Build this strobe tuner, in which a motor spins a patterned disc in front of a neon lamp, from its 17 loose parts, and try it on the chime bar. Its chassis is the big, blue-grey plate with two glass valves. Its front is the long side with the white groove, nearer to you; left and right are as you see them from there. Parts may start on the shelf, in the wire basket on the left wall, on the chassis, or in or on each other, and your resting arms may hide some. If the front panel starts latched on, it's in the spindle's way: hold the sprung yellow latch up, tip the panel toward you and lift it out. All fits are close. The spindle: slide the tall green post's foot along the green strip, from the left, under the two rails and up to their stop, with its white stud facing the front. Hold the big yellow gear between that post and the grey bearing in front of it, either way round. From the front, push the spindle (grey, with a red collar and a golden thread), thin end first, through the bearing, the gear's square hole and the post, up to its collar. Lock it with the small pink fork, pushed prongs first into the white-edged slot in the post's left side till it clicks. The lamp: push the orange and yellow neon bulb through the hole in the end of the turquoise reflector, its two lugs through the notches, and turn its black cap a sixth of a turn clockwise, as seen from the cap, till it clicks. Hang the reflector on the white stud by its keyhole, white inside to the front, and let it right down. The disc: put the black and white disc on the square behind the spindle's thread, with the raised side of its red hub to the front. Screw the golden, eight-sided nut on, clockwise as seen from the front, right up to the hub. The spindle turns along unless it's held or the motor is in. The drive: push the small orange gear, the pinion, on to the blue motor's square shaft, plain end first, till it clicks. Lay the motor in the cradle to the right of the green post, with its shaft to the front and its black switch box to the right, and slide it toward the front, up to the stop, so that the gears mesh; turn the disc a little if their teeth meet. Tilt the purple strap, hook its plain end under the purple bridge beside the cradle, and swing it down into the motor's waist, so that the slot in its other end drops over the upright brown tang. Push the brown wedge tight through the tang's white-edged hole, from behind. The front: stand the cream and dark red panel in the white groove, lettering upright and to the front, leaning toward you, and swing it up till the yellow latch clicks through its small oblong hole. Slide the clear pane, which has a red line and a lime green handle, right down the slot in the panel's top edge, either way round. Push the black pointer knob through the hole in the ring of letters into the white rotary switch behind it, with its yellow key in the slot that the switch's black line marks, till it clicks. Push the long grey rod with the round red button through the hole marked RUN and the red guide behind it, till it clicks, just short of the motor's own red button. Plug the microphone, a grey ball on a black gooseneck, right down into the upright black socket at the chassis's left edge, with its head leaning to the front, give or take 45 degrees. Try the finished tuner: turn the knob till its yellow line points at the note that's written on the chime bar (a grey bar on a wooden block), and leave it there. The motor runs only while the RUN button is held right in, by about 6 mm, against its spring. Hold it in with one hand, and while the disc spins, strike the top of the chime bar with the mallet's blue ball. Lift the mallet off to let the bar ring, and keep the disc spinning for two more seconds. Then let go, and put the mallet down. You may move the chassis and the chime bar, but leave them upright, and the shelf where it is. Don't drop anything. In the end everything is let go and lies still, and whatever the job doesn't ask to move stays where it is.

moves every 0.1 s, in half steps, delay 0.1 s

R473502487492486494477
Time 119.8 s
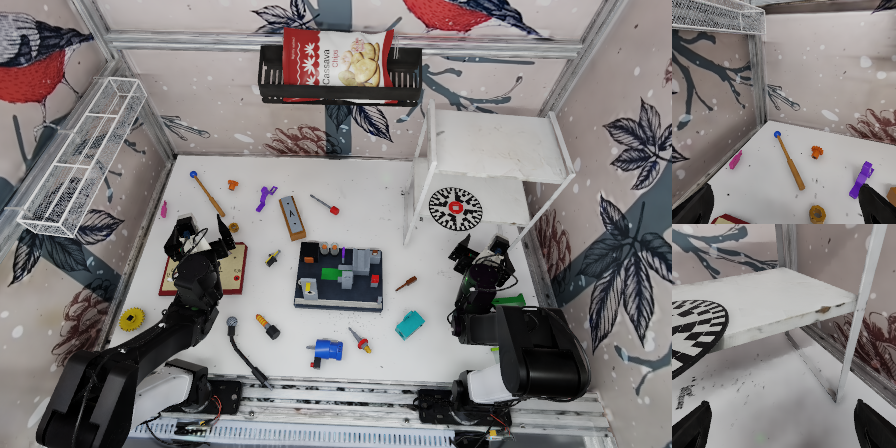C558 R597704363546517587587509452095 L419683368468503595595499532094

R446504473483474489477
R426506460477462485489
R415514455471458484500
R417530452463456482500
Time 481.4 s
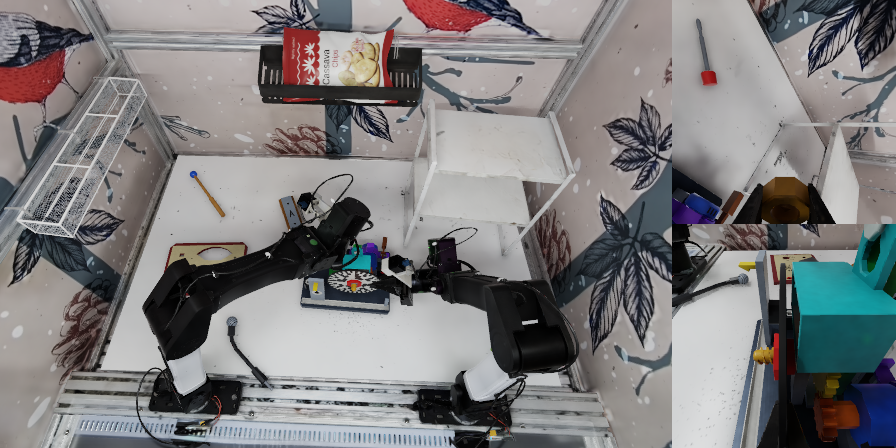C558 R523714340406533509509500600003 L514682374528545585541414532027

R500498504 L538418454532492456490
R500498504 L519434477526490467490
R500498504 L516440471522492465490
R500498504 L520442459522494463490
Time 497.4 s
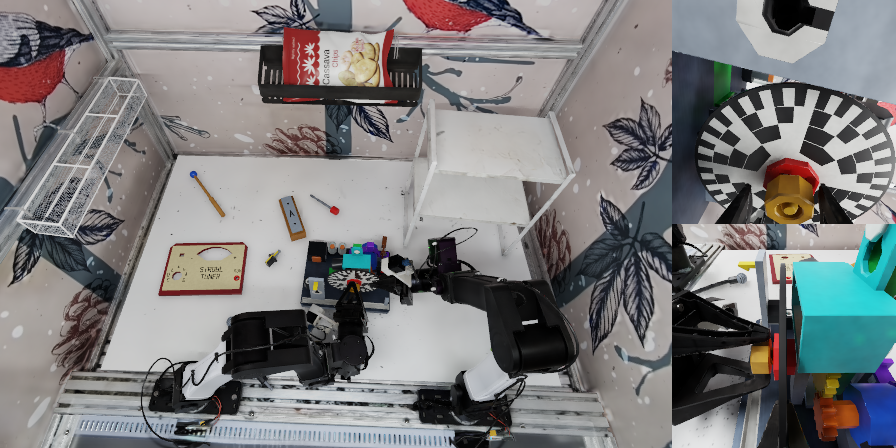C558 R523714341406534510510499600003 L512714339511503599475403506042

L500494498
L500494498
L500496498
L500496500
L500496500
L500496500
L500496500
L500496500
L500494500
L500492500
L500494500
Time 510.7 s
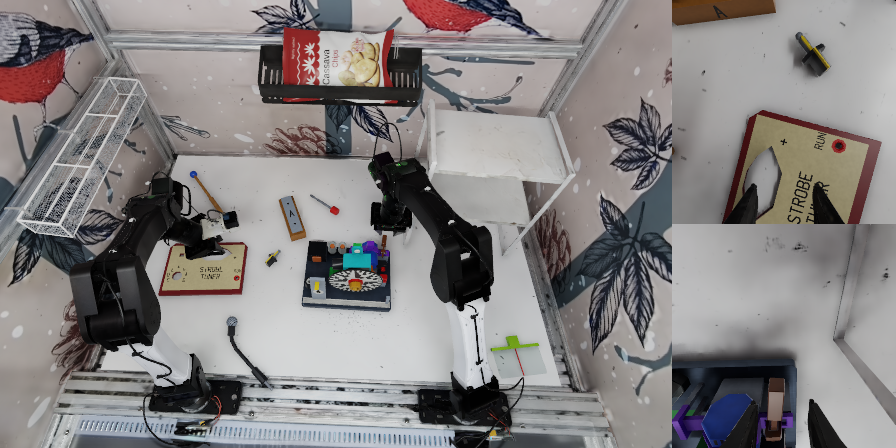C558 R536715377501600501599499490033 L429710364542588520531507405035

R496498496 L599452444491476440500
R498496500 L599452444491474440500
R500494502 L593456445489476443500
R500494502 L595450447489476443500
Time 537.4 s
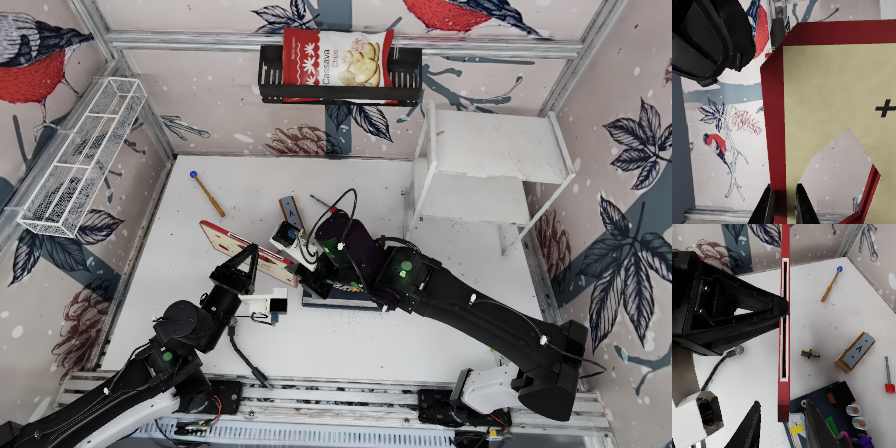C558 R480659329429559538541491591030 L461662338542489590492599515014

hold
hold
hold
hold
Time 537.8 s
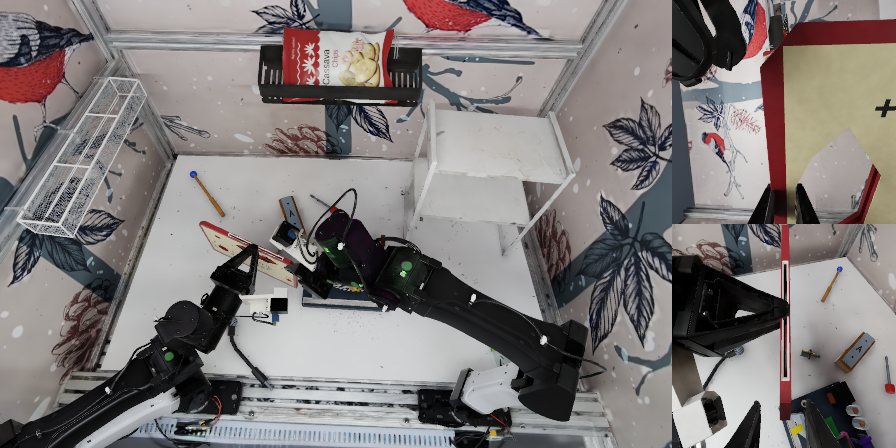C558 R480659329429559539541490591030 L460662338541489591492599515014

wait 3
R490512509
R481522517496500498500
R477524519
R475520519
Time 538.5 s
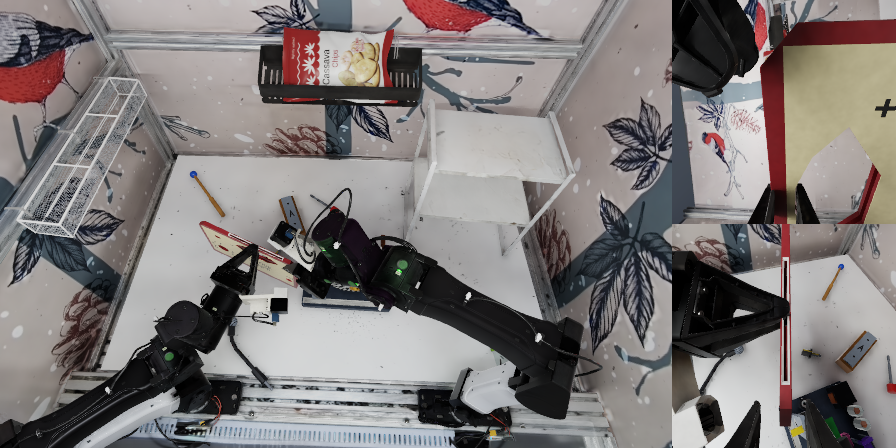C558 R478662329430561538541491591030 L460662338541489591492599515014

R477508513
R479500513502500506500
R483498511502500506500
R485498513502500506500
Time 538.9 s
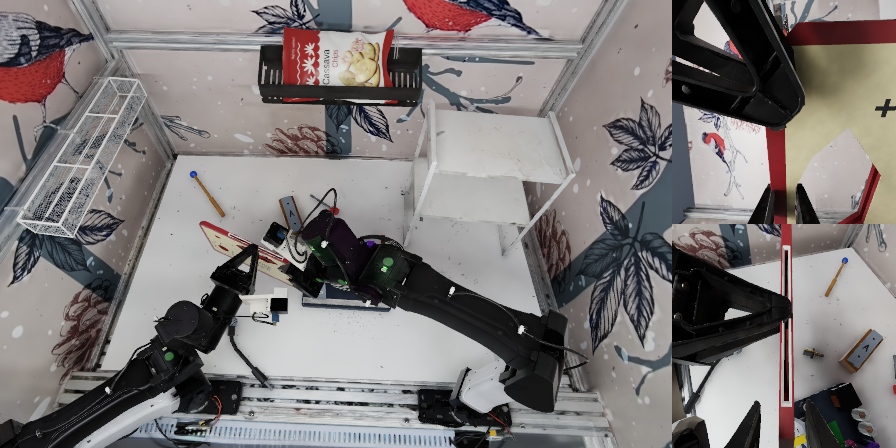C558 R475665331431563537541491591030 L460662338541489591492599515014

R485498513502500506500
R483500513502500506500
R483504513
R485502511
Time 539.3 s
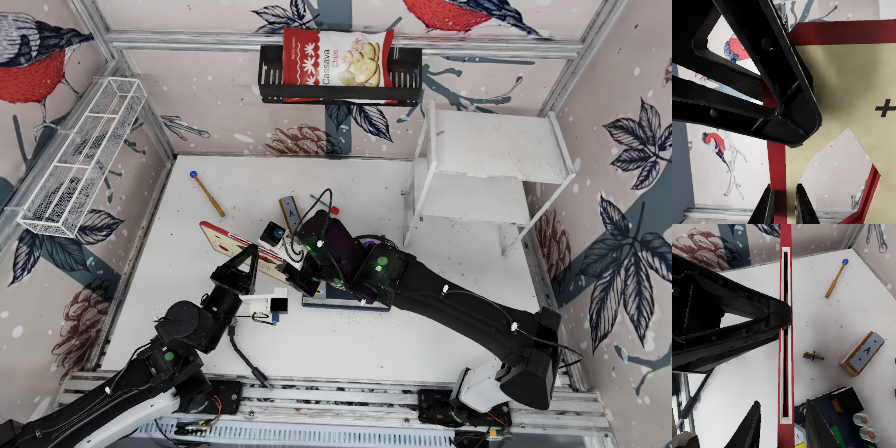C558 R474667332431562537541491591030 L460662338541489591492599515014

R488498509
R492496506
R494496506
R494496504
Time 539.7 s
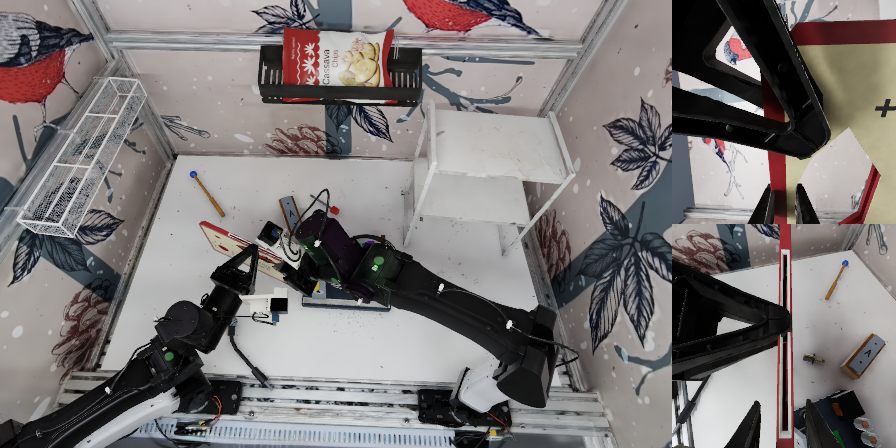C558 R473667333431562538541491591030 L460662338541489591492599515014

R496496504
R496498504
hold
hold
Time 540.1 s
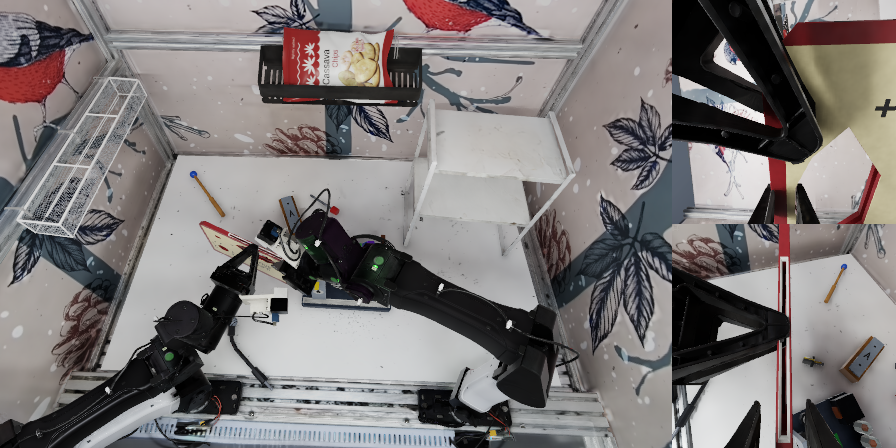C558 R472666333430560538541491591030 L460662338541489591492599515014

hold
R500504498
R500504498
R502504498
R502504498
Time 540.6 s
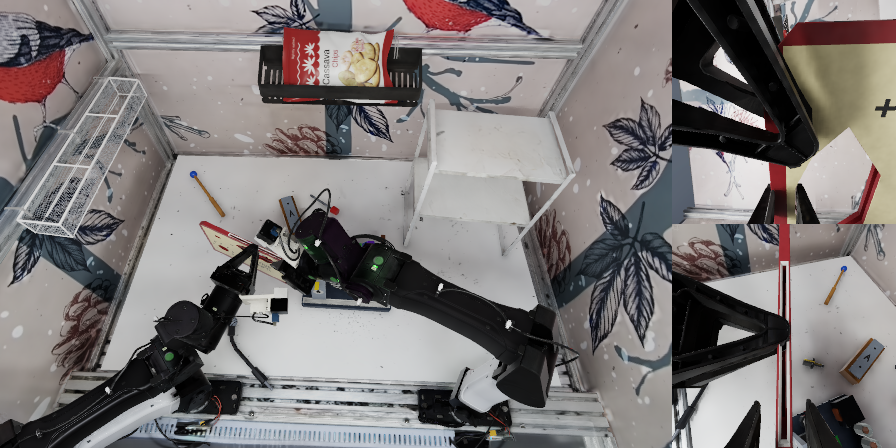C558 R472666333429560538541491591030 L461662338541489591492599515014

R502504498
R502504498
R502504500500500498470
R502504500500500498470
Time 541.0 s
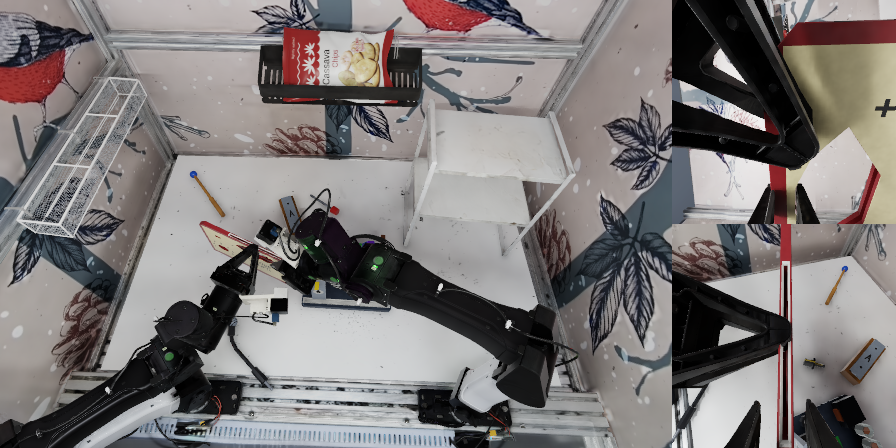C558 R472666333429560538541491591011 L461662338541489590492599515014

R502504500500500498490
R502504498500500498492
R502504498500500498492
R502504498500500498492
R502504500
R502504500
R502504500
R502504500
R502504500
R502504500
R502504500
R502504500
R502504500
R502504500
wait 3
L500502500502500500514
L500500500502500500513
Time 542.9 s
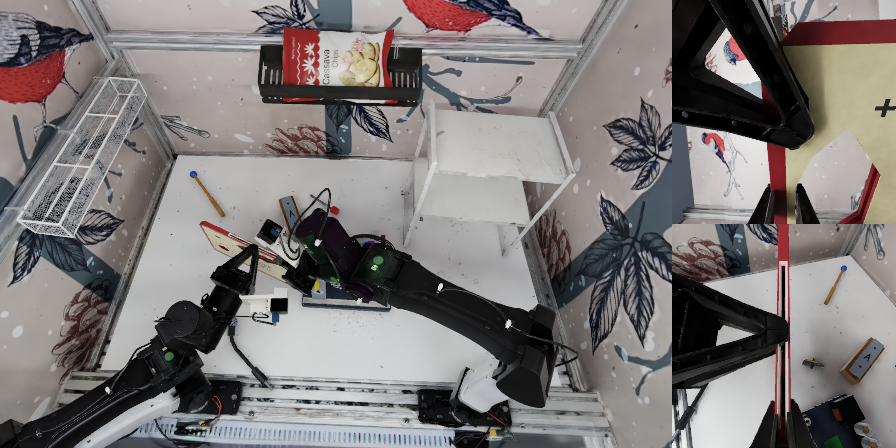C558 R472666333430560538542491591009 L461662338541490590492599515015

L500500500502500500511
R498490502 L496496500
R496488502 L496494500
R496488502 L496494500
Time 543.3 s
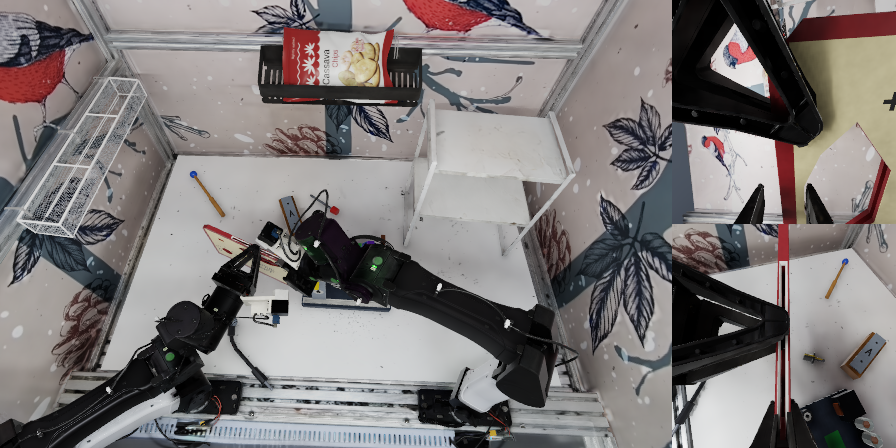C558 R473668333431562538542491590009 L461663338542490590491598515026

R496488502 L487496481
R496488502 L476500461
R496488502 L469508446
R498488506 L465512442
R527476509504502498492 L494538458484498507500
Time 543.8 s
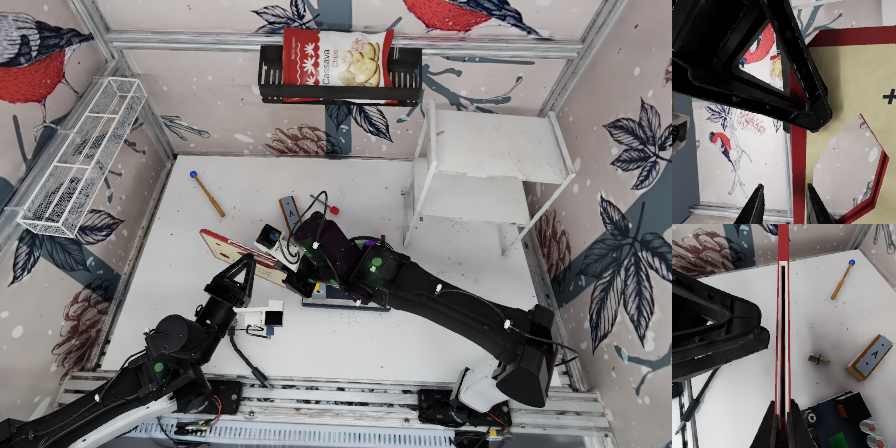C558 R472668332431563536540492591009 L458658329544480587501598521026

R550460505504498496492 L525582479469496520500
R572446502504494492492 L541604490461496526500
R585434487506490494492 L542602492461496522500
R590428469506484498492 L538594490463498516500
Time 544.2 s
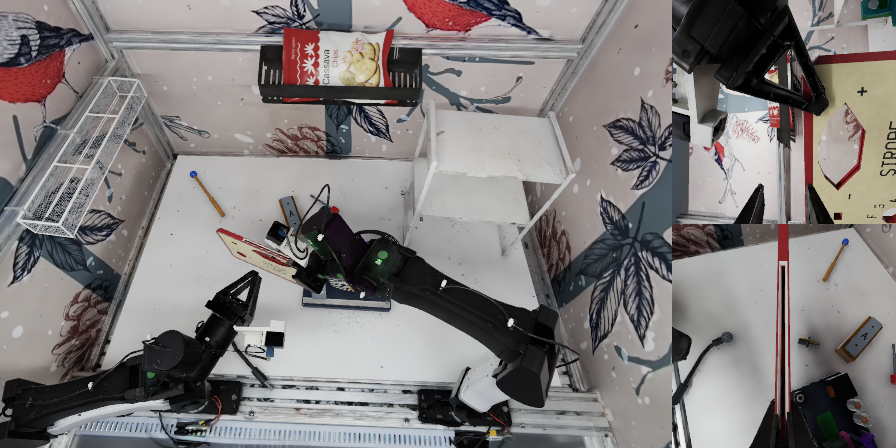C558 R479668334434567535540491591009 L465667323550495586496600509026

R610446458505484490492 L537586486462498510500
R578464466504488492492 L524562491472498508500
R562480455502482494492 L525554487472500506500
R561492449500480494492 L529550484472500502500
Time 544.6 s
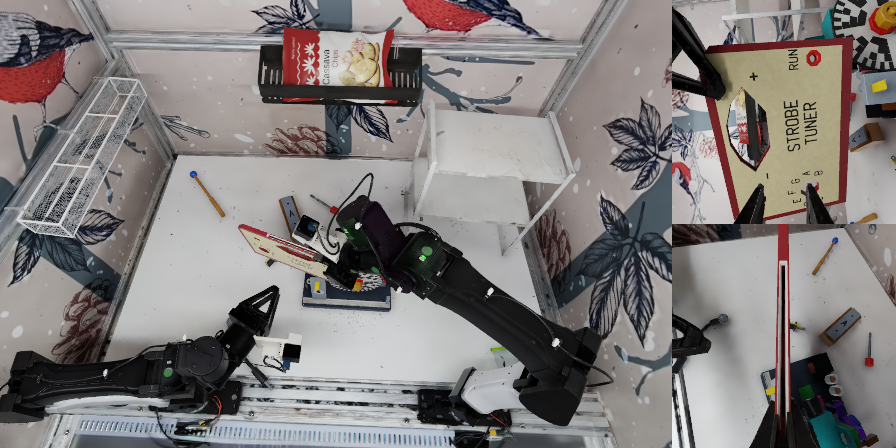C558 R494662332438570537537485592009 L471677321552509585491600495026

R575494440498478494492 L541558478468504504500
R559488451500482496492 L529550484474502505500
R553494445500480498492 L525548485474502503500
R553508441500478498492 L531546480472504500500
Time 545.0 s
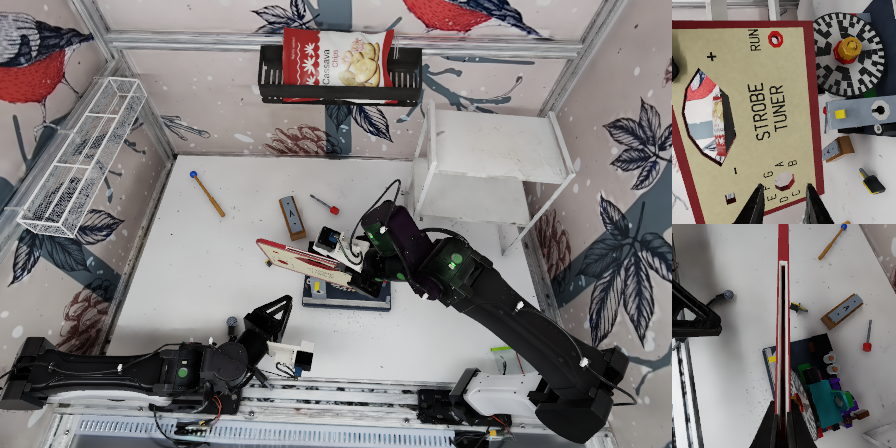C558 R504661326440572534531483593009 L477684318554519582490598484026

R566520434498476496492 L545552474468508500500
R549510447500480500492 L533546478474506503500
R541516450502478502492 L533548478472506504500
R537532450502474504492 L539550474470508502500
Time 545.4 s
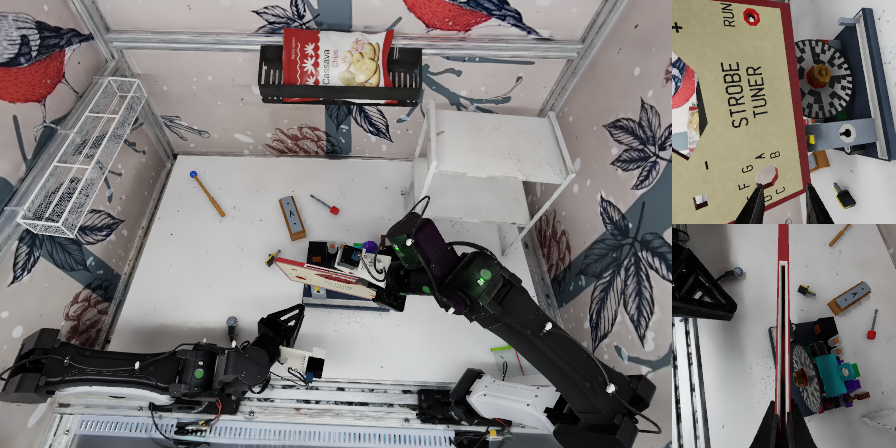C558 R513665321441574531526481595009 L483690315557528578489596474026

R545548449502474502492 L548556471468510502500
R540564458504474502492 L552562467466510504500
R532586468502474498492 L554562467464510502500
R529606476500474494492 L556552467464510498500
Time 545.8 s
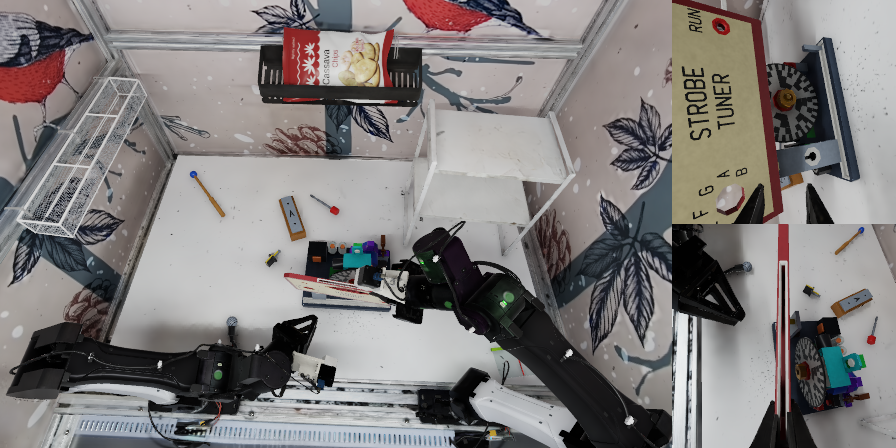C558 R520669316434568532518473595009 L491701311559542569483590460026

R521614485495478490492 L541530476472506496500
R516620491489482487492 L521516485482504495500
R508596498491486490492 L508504492490500497500
R494544506502486504492 L504502496494500498500
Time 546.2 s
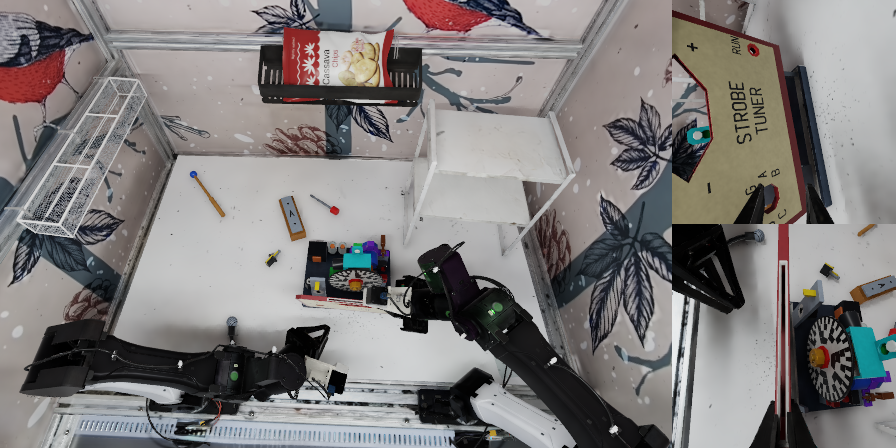C558 R525690316439576524510478597009 L496704308563546562484586452026

R484508507509486512492 L500506498
R481498511507488514492 L498506500494498502500
R480496509503488514492 L496506498
R482498509501490512492 L496506500
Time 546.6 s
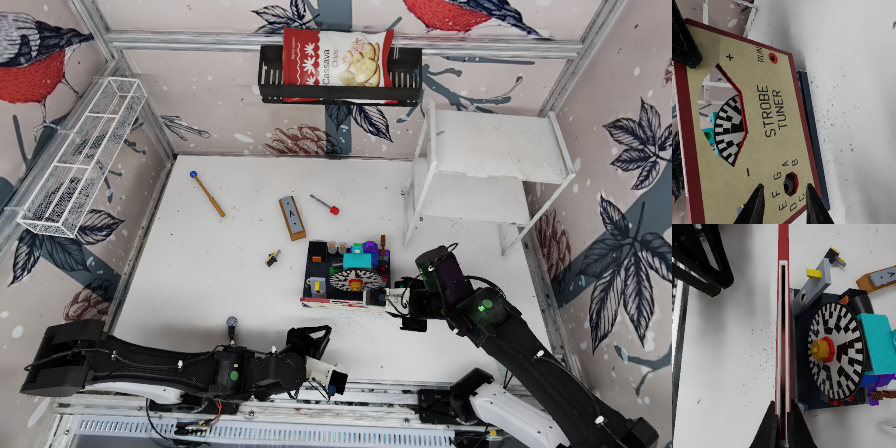C558 R525692319439574526509473596009 L497704308564546562485586451026

R484500507499490510492 L494508500498498506500
R484498505499488510492 L494508500500500506500
R486498505499490510492 L496506500
R486496505499490512492 L498504500
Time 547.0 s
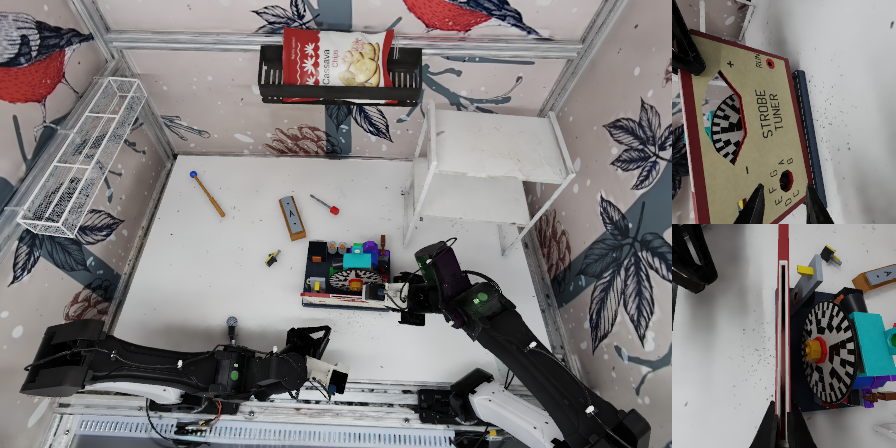C558 R525694322439575526509473596009 L496705308563548561484585450026

R484490499499490512492
R484490497499490512492
R484488495501490512492
R486486493501492512492
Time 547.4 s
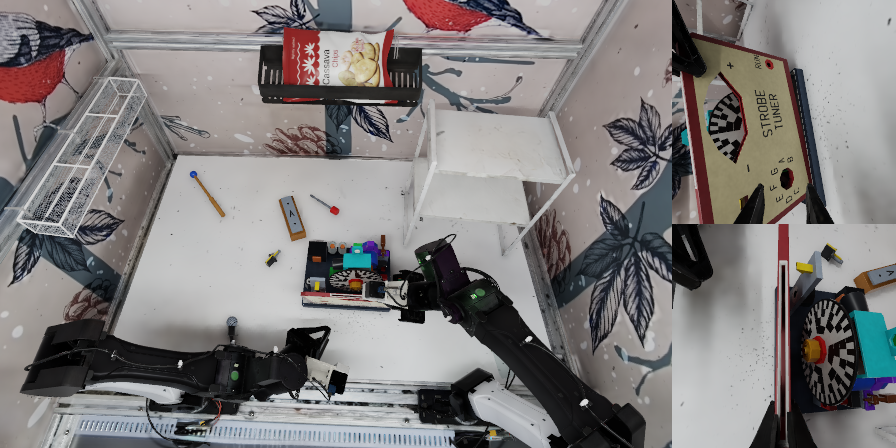C558 R525694323438575525508474596009 L496705308562548561484585450026

R486486493501492512492
R486486493501492512492
R486488493499492510492
R490492493498494508492
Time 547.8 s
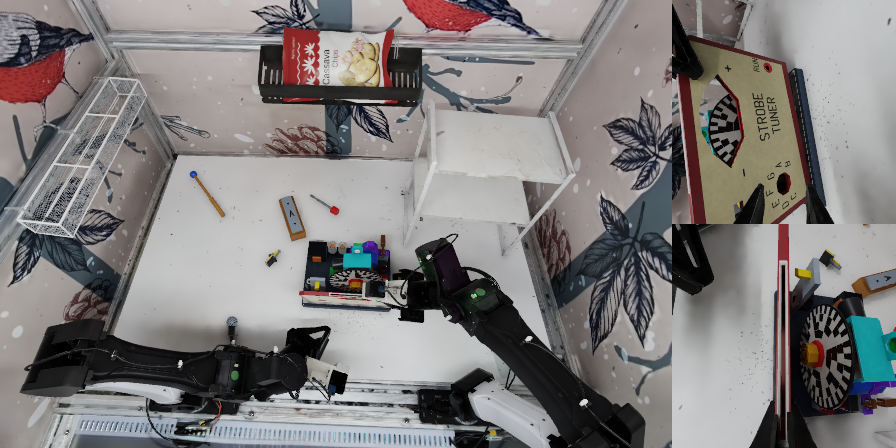C558 R524693323436572525507473596009 L496705308562548561484585450026

R494496492498496504492
R498500494
R500502496
R502502496
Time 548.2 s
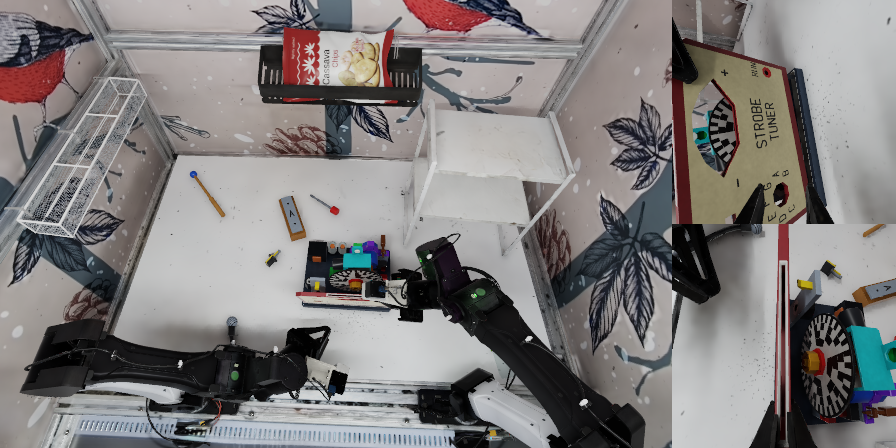C558 R523692323434571523506474596009 L496705308562548561483585450026

R502502498
hold
R502502498
R502502496
R502502496
R502502498
R502504498
R502504498
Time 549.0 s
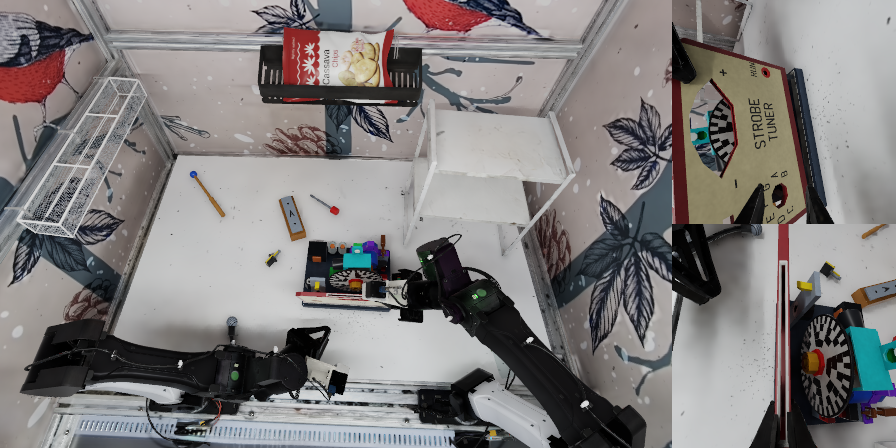C558 R523692322433571524506474596009 L496705308562548561483585450026

R502504498
R502504500
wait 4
R500502506
R501504510502498500492
R499508516
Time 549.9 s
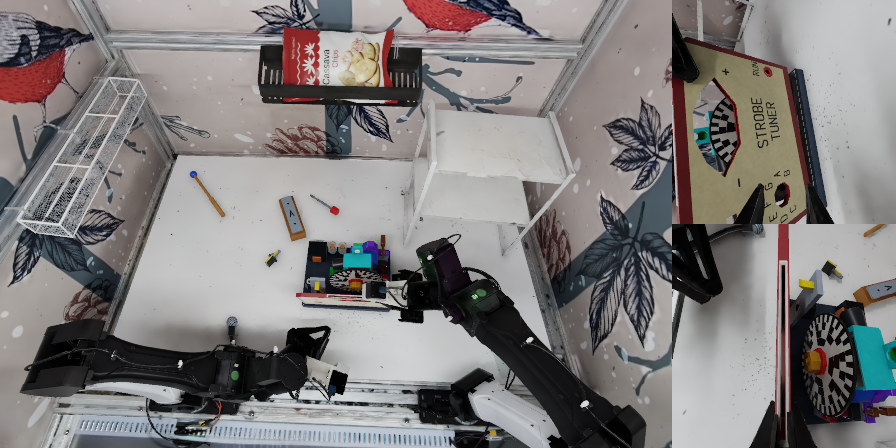C558 R523692322434571523505474596009 L496705308562548561483585450026

R499510520
R499510520
R497508518502500502492
R495510512
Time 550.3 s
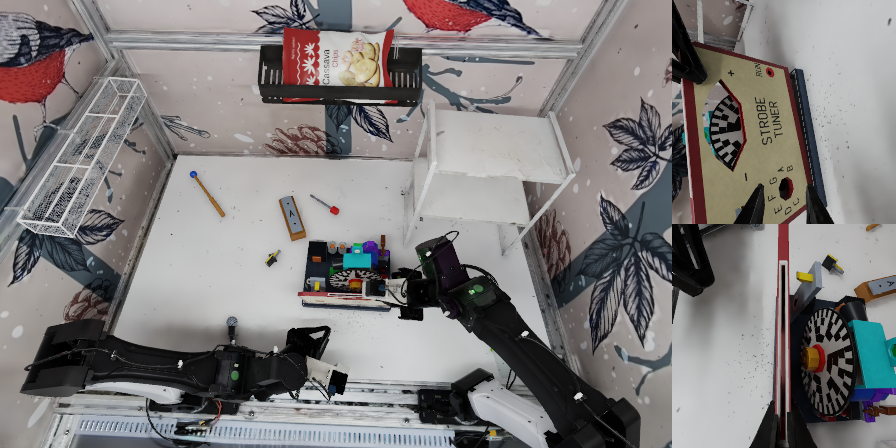C558 R524694324435572523505474596009 L496705308562548561483585450026

R492512506
R492510506
R490508507
R490506505
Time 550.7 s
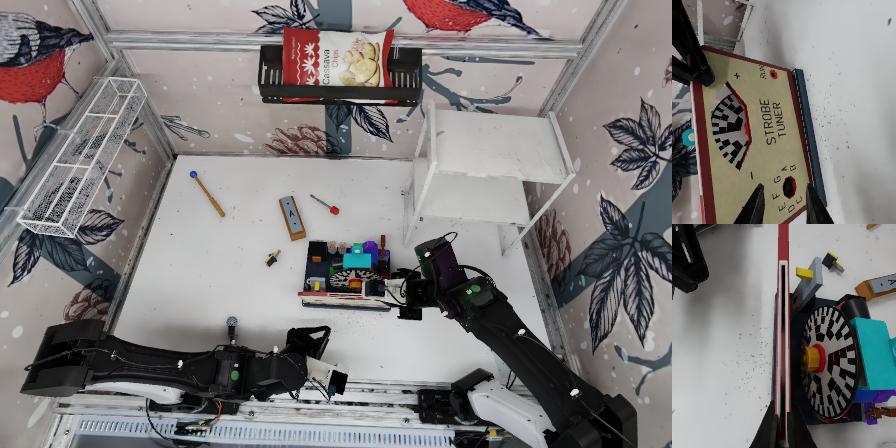C558 R524696325434572523505474596009 L496705308562548561483585450026

R486506505
R486506505
R488504505500500502492
R494506504498498506492
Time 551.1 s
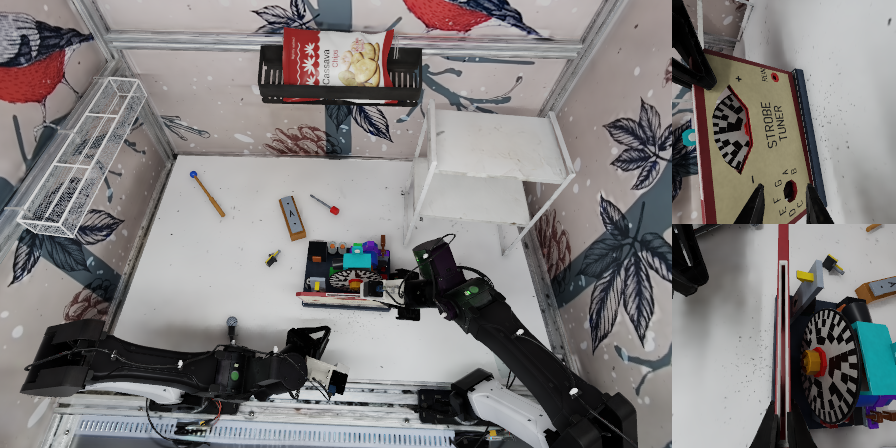C558 R523696325434571523505474596009 L496705308562548561483585450026

R498508504498498508492
R502512504496498508492
R504514502494496508492
R502510500494496506492
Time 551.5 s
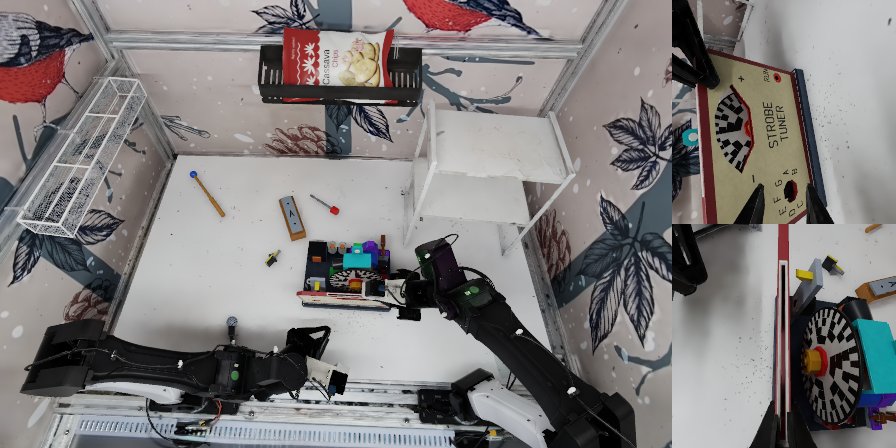C558 R523697325432570523506475597009 L496705308562548561483585450026

R502508502494498504492
R502508504496500502492
R502508504
R500506502
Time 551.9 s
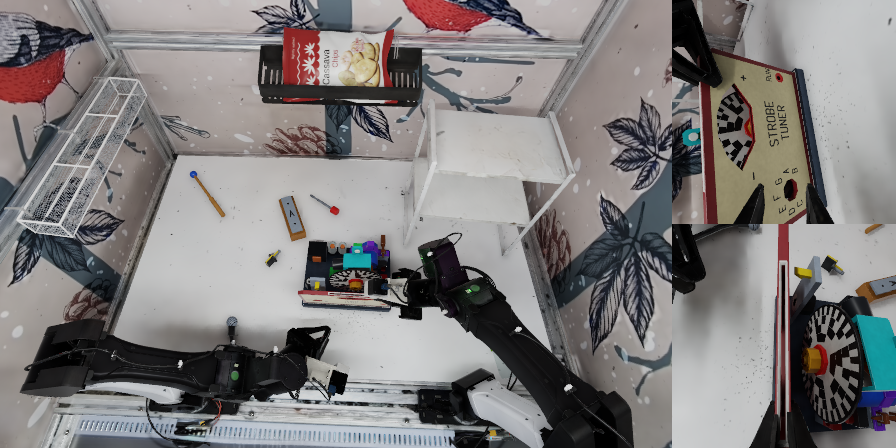C558 R524698326431569522506476597009 L496705308562548562483585450026

R500506502
R500506502
R500506502
R500506502
R500506502
R500504500
